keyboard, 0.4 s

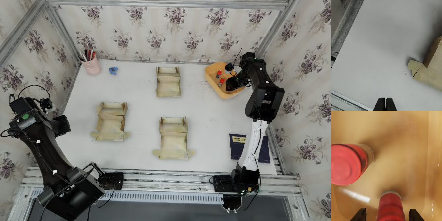R 388 798 631, -10 97 21, 92 1 39, 44. L -421 654 300, -17 91 37, 91 0 40, 0. Camera 832, 1 86 51, 100 -1 0

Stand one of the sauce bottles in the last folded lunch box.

R> x13
